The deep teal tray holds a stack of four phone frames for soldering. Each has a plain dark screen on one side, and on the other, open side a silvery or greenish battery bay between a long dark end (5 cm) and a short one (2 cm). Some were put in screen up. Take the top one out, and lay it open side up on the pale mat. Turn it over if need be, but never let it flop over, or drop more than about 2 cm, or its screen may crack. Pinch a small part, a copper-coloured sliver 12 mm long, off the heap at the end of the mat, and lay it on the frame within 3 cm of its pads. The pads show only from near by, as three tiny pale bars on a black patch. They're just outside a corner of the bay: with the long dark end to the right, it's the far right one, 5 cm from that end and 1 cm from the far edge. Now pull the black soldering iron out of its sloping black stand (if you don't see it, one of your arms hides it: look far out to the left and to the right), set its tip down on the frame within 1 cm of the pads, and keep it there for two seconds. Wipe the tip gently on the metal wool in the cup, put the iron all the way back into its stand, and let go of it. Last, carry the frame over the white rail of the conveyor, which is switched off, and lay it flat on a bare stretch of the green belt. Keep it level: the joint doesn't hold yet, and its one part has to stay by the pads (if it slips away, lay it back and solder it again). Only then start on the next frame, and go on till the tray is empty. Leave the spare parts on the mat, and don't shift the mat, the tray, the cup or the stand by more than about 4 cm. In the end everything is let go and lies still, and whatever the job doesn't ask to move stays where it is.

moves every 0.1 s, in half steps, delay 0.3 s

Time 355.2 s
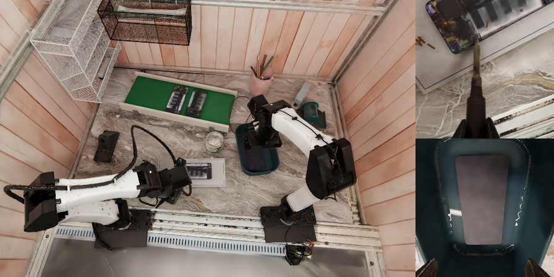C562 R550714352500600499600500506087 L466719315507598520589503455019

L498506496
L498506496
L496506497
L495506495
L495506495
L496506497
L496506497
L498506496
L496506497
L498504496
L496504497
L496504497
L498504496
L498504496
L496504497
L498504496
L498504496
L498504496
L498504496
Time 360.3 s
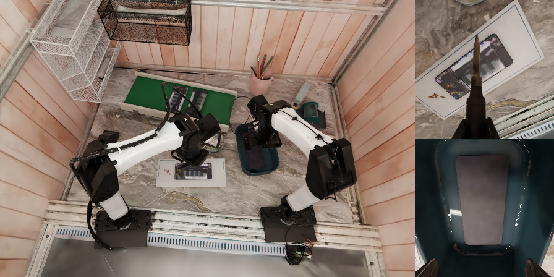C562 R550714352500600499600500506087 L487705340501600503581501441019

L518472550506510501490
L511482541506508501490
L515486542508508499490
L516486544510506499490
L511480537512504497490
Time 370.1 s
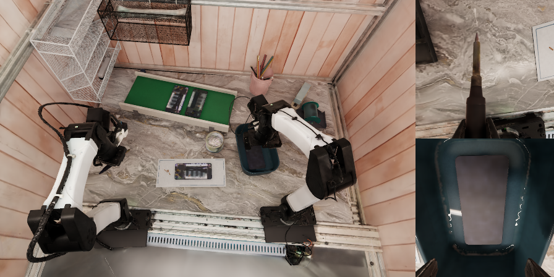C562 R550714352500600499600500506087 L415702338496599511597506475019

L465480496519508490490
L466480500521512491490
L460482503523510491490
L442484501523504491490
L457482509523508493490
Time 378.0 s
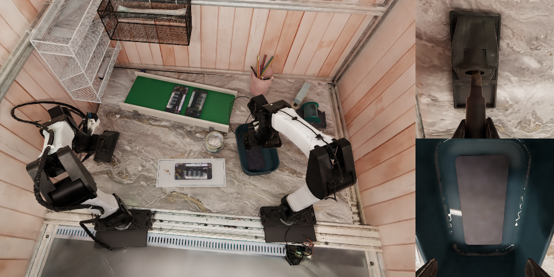C562 R550714353500600499600500506087 L388717358504598522600498491019

L498510518
L498506514
L496506513
L498506512
L498506512
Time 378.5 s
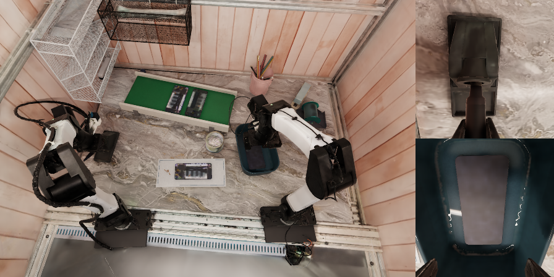C562 R550714353500600499600500506087 L388719360504598522600498492019

L497504510
L497502508
L499500504
hold
hold
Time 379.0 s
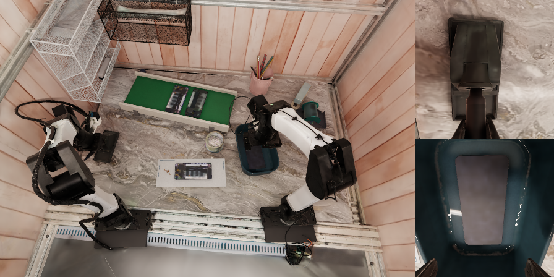C562 R550714353500600499600500506087 L388720361504598522600497492019

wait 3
L500498502500500500531
L500498502500500500531
L500498500500500500525
hold
L501504496
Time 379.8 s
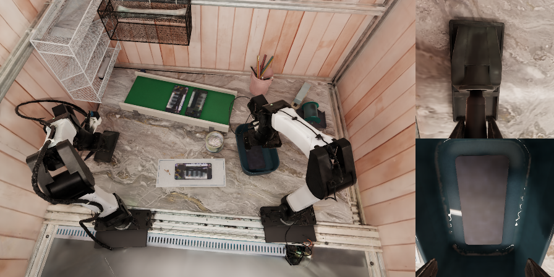C562 R550714353500600499600500506087 L388720362504597522600498492035

L501502496
L507480479493502495500
L513456462487502492500
L506410471495504495539
L500372482506508499539
L528390478512520499521
L562430468511530495500
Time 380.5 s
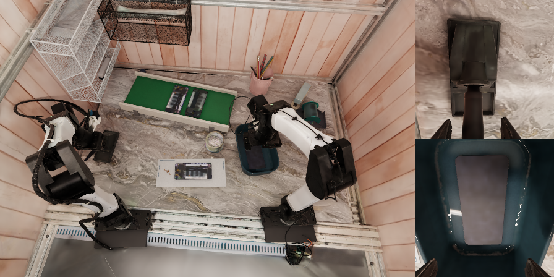C562 R550714353500600499600500506087 L388717361506598519600495492057

L578478460503532490500
L590500460500536488500
L590504464502538488500
L583502469505536491500
L585496471507536491500
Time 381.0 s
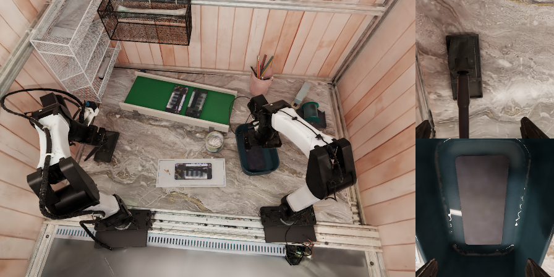C562 R550714353500600499600500506087 L394700359509596527598496481087

L587498473509536491500
L581502472507534491500
L583502471509534491500
L585500473511536491500
L580500478509534493500
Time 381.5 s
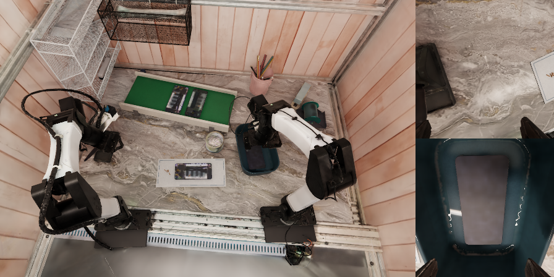C562 R550714353500600499600500506087 L411700356520594527591492460087

L580498480511534493500
L581498484513534492500
L574500483513532490500
L576498482513532490500
L581500484513532490500
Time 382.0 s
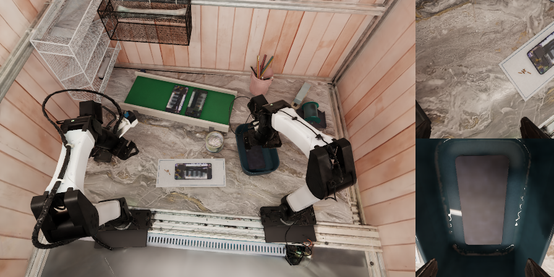C562 R550714353500600499600500506087 L428700352531592525579490440087

L577500484513530490500
L579500484513530490500
L579498486513530490500
L577498486513530490500
L579498486513530488500
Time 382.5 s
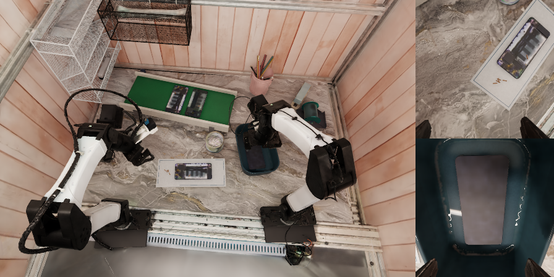C562 R550714353500600499600500506087 L445700348541589523562491422087

L581502486513532488500
L575502487513530488500
L575512489513532488500
L577520490513534488500
L565520492511528489500
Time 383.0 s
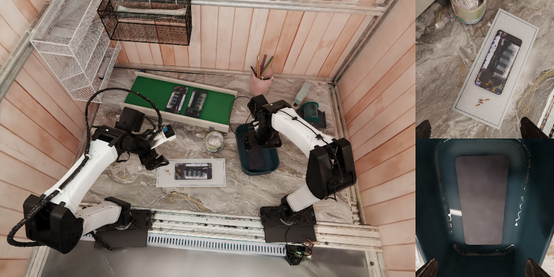C562 R550714353500600499600500506087 L462699344550585518542495409087

L562534492513532488500
L558548495515534488500
L550548494513532488500
L542552499513528490500
L535546504515524488500
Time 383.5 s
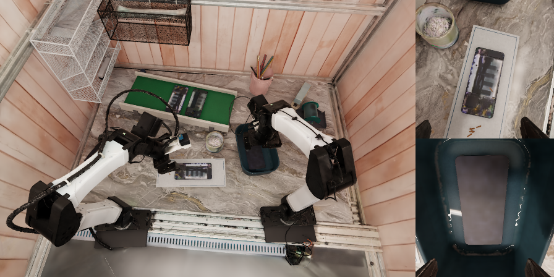C562 R550714353500600499600500506087 L475703340557582511523497403087

L532548502513522490500
L526542501511518491500
L522532501509514493500
L518526500509510493500
L516524498507508495500
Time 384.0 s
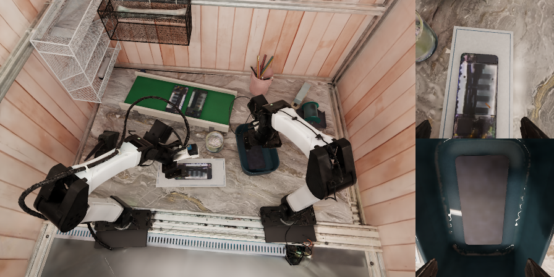C562 R550714353500600499600500506087 L482715338560580504509498400087

L512522497505508495500
L508520497504506498500
L506520497504504498500
L505522495
L505522495
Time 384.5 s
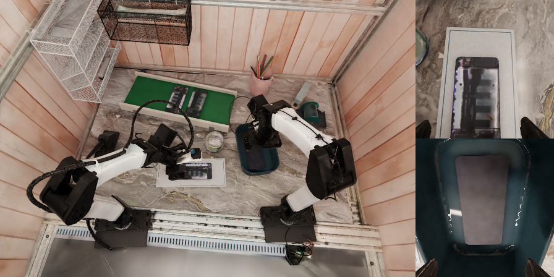C562 R550714353500600499600500506087 L484720338561579503505500400087

L503516496
L502510498
L500506498
L500506496
L498506496
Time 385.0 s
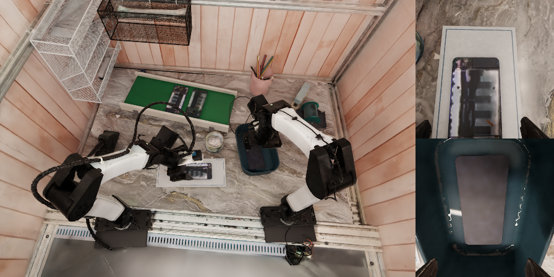C562 R550714353500600499600500506087 L486722338562579503504501400087

L498508496
L498506496
hold
hold
hold
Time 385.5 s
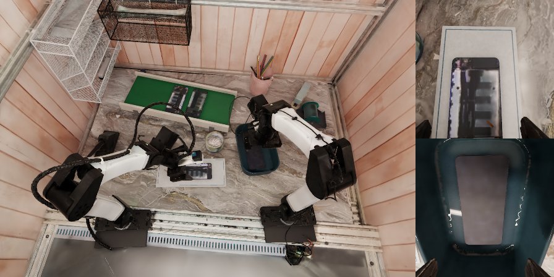C562 R550714353500600499600500506087 L486723337562579503504501400087

hold
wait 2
L505512505
L510524513502500498500
L508524513
L507524509
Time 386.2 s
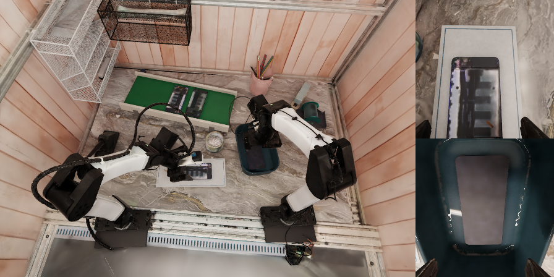C562 R550714353500600499600500506087 L486723337562578503504502400087

L507518509
L507518509
L507514505
L504512503
L504512501
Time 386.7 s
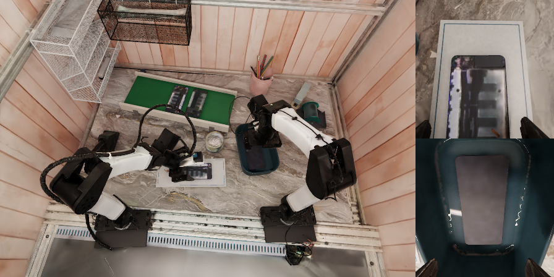C562 R550714353500600499600500506087 L486728339562578504503502400087

L504518498498500500500
L502520498
L504516500
L502510500
L502504500
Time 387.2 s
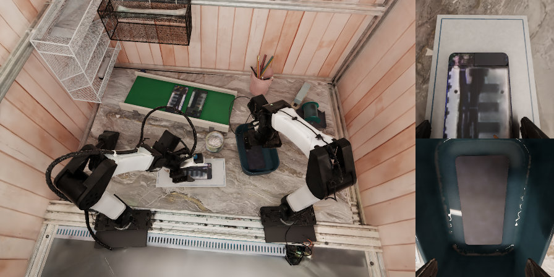C562 R550714353500600499600500506087 L487731339562578504503502400087

hold
hold
hold
hold
L500500498
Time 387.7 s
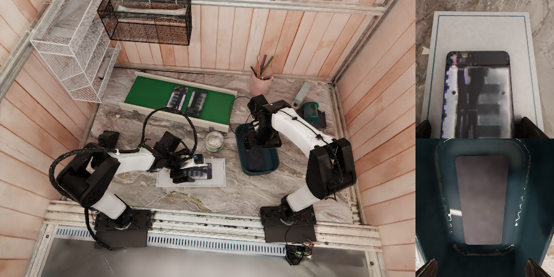C562 R550714353500600499600500506087 L487732339562578504503502400087

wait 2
L500500500498500500470
L500500500498500500470
L500500500498500502484
L500500500498500502488
L500500500498500502488
L500500500498500502488
hold
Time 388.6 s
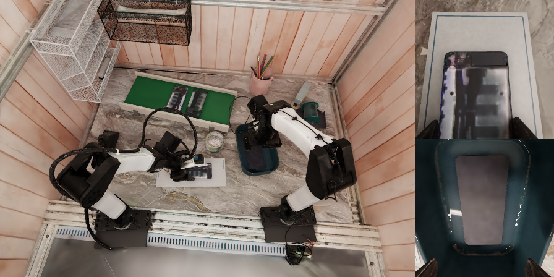C562 R550714353500600499600500506087 L487732339563578503503502400070

hold
L505484507502500500490
L510466515504498498490
L508434515504496498490
L504402518506492497490
L512368533511482493490
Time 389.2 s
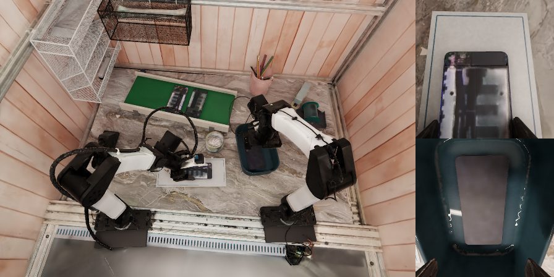C562 R550714353500600499600500506087 L487732338562579502503500400071

L518350546515472490490
L522376560511462493490
L521408570507454495490
L521438584505448495490
L522454596505444495490
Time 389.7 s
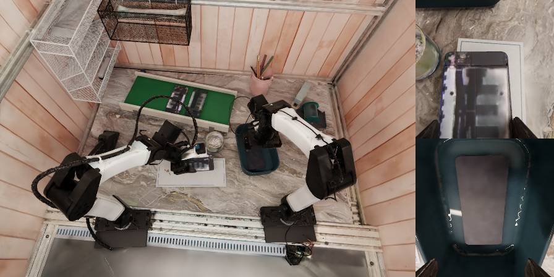C562 R550714353500600499600500506087 L489715343562578508511501401071

L528462607505442495490
L531460615509442495490
L535454621513442492490
L536450624515442492490
L536450624515442492490
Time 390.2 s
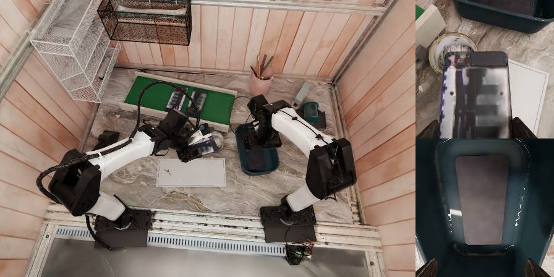C562 R550714353500600499600500506087 L492709356554581522539499408071

L534450625517442492490
L531452621515442492490
L527454618513442494490
L527454618513442494490
L526452614514444496490
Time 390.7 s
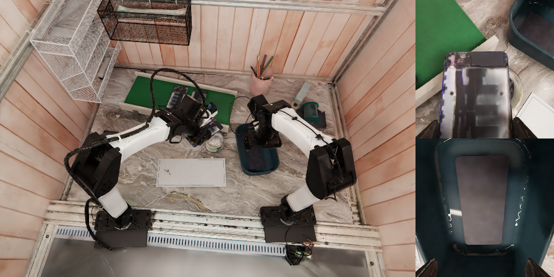C562 R550714353500600499600500506087 L497707375542582538566500425071

L515456585514458496490
L512458583514458496490
L511458585512454499490
L512460577514462496490
L514458581518462496490
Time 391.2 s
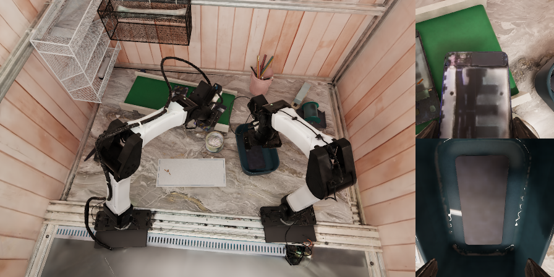C562 R550714353500600499600500506087 L502706392529583548585500447071

L512458577516462496490
L519452584518464496490
L515468573519470494490
L503486552516474496490
L497496543514480498490
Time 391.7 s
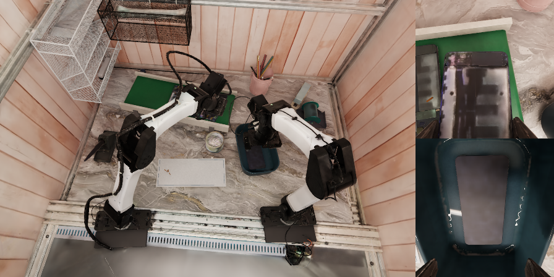C562 R550714353500600499600500506087 L506705404519583553594501465071

L501488540516484498490
L501480536518488498490
L498474532520490496490
L500470530520492496490
L500476530520492496490
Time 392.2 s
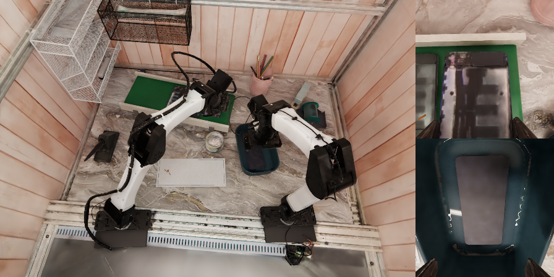C562 R550714353500600499600500506087 L508710409513584553597501474071

L500480530520492496490
L500484528520492496490
L500480530520494496490
L500472530520494496490
L502464532522494495490
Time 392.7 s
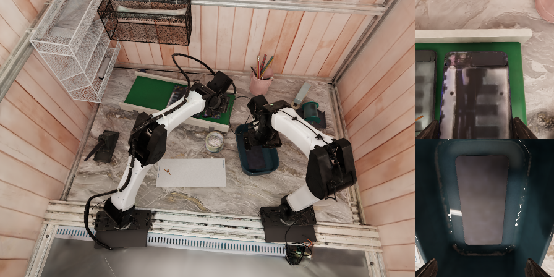C562 R550714353500600499600500506087 L507712409512584553597501475071

L502462534522494495490
L502462532520494496490
L502462530520494496490
L502464528518494496490
L503468524516496496490
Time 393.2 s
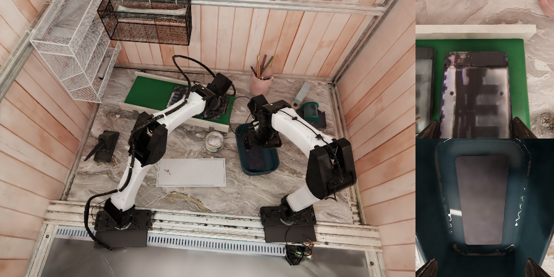C562 R550714353500600499600500506087 L507714409512584553597501476071

L502474516512498497490
L501478510508498497490
L500484504
L500486500
L500488498
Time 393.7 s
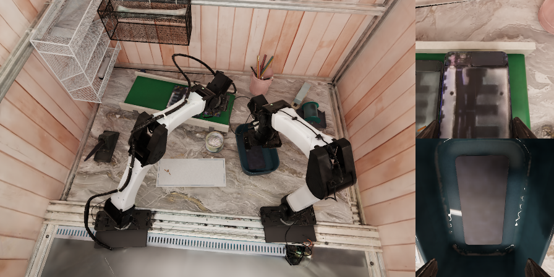C562 R550714353500600499600500506087 L507711413511580559598503478071

L500488498
L500488498
L500490498
L500492498
L500496498
hold
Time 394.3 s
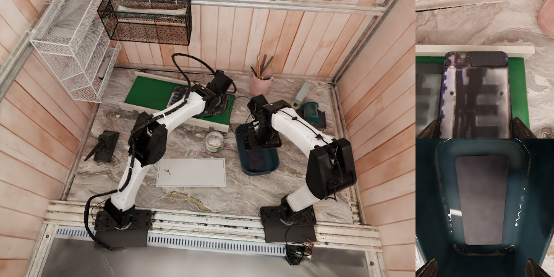C562 R550714353500600499600500506087 L507710413511579561598502479071

L500504498
L500504498
L500504498
L500504498
L500504498
L500504498
L500504498
L500504498
L502514500500502498490
L504526501
L504536501
L509534505503504496490
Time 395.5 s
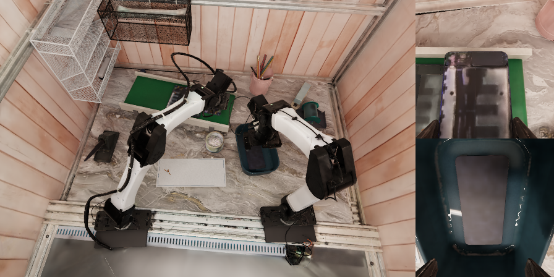C562 R550714353500600499600500506087 L507709413511579561598502479071

L511524509505504493490
L511520509505504493490
L511512509505504493490
L511512511505504495490
L509510509503504496490
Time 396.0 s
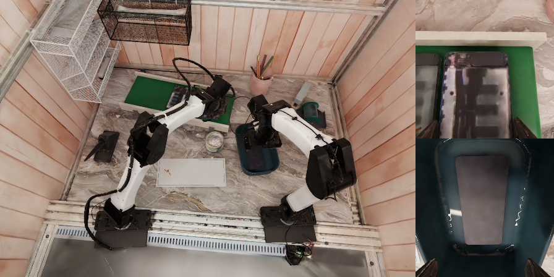C562 R550714353500600499600500506087 L506716411510580559598503479071

L509510507
L507516505
L504522503500502498490
L507518505
L507512507
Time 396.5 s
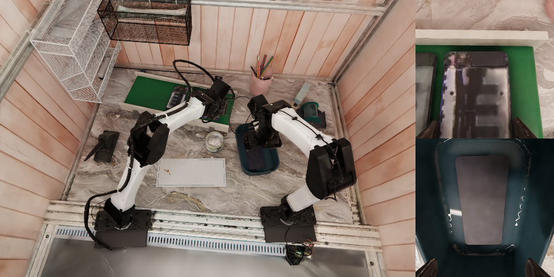C562 R550714353500600499600500506087 L506718412512579560598502479071

L507512507
L507512507
L507512505
L507512505
L507512505
L504514503
L502516502
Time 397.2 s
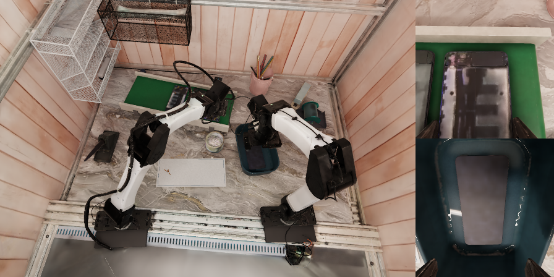C562 R550714353500600499600500506087 L507719412512579560598502478071

L500516500
L500516498
L498516498
L498512498
L498506498
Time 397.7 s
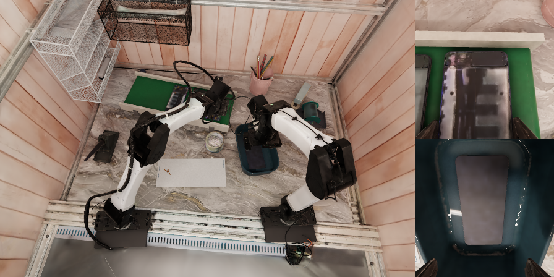C562 R550714353500600499600500506087 L508719412514578561598500478071

hold
hold
hold
R497520506 L498500500500500502517
R495540511504500501500 L498500500500500502517
R497562508 L503478506504500498512
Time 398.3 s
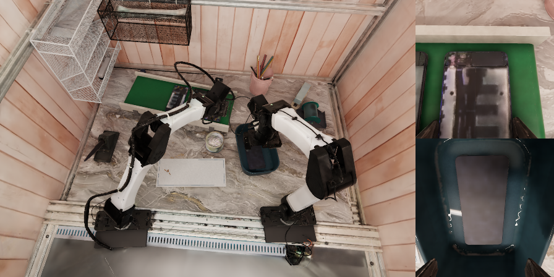C562 R550714353500600499600500506087 L507720412513579560597501477071

R498572502 L505458509507500495500
R497572504 L507440511509500493500
R497570506502500500500 L512422513511500491500
R497564506 L512396513513504490508
R499558504500500500500 L511376509515508488508
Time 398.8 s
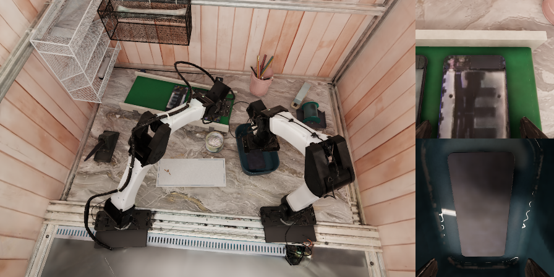C562 R550722352500600499600500506087 L508720413514578561597500477086

R498550502 L506372501513510490505
R498534502 L481388480513516490500
R498520502 L455410463513520492500
R498510502 L435432452511520495500
R500508498 L430440458513522492500
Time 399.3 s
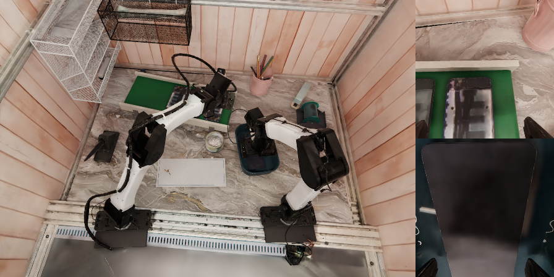C562 R550733352500600499600500506087 L511706415520572567596497474093

R501508496 L435442464517524488500
R503508494 L436446460517526488500
R503508494 L438444459519526488500
R503506494 L442440459520528485500
R501504496 L442442457520528485500
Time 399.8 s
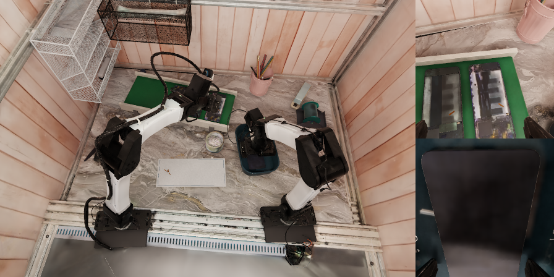C562 R550734353500600500600500506087 L497697406529568568593497463093

L442446455518528486500
L442448455519528488500
L444450453519528488500
L443454451519528488500
L441454449519530488500
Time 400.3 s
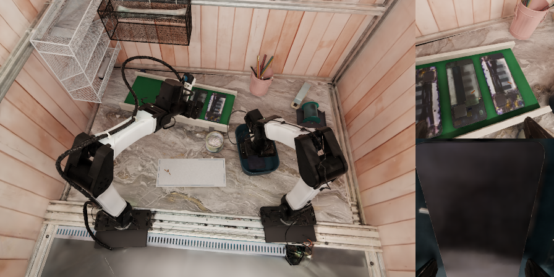C562 R550735352500600499600500506087 L482690398541559569588495452093

L443456449517530488500
L445456448517530488500
L447458446517532488500
L453464445515530488500
L472474455511526491500
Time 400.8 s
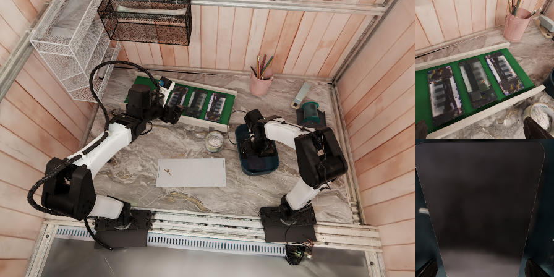C562 R550735352500600499600500506087 L467683390552549570582495442093

L482480456509526493500
L485488460505524493500
L479490462503520494500
L483490462501516494500
L489494463499516494500
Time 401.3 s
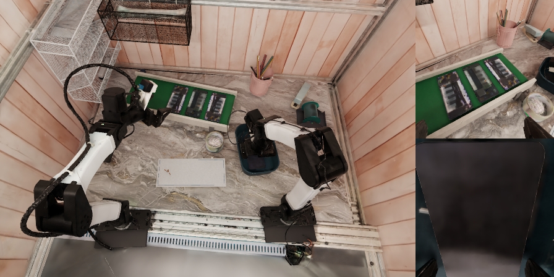C562 R550735352500600499600500506087 L456676385561539569575498434093

L492498465499514494500
L492500469497514494500
L494502470497512494500
L494500470497512494500
L494500470497510494500
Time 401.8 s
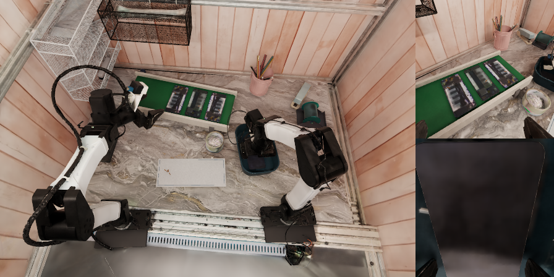C562 R550735352500600499600500506087 L451673382565535567572500430093

L499502474495510495500
L503504475493508495500
L507506477494508497500
L505506479494506497500
L506504481494506497500
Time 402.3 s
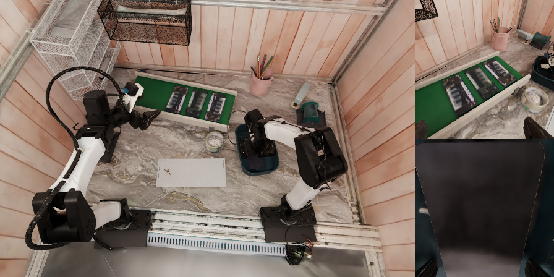C562 R550735352500600499600500506087 L449672381567533566570501429093

L506504481494506497500
L504504483496506497500
L503502490
L501504494
hold
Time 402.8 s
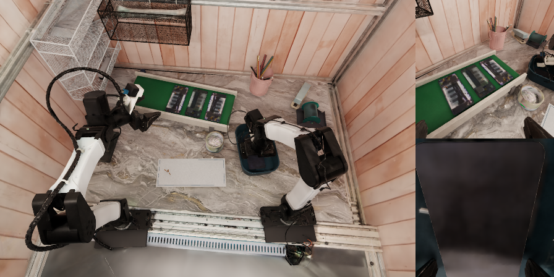C562 R550735352500600499600500506087 L449672379569533564569499427093

hold
hold
hold
hold
R500500500498500500471
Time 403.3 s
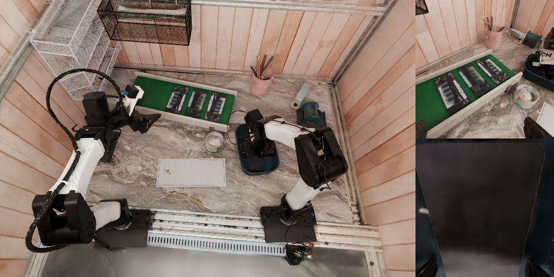C562 R550735352500600499600500506087 L450673378570534563567498426093

R500500500498500500471
R500500500500500500484
R498500502500500500489
R500500502500500500489
R500500502500500500489
R498490502
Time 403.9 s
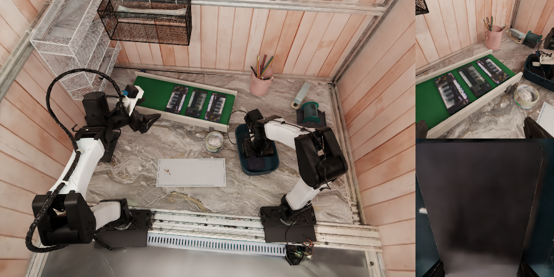C562 R550735352500600499600500505070 L450673378570534563567497426093

R498478502
R501450496498500498490
R506422487494500497490
R505416489
R497398504
R494386513509498505490
R490380515511496507490
R482376518520492514490
R478378517525486521490
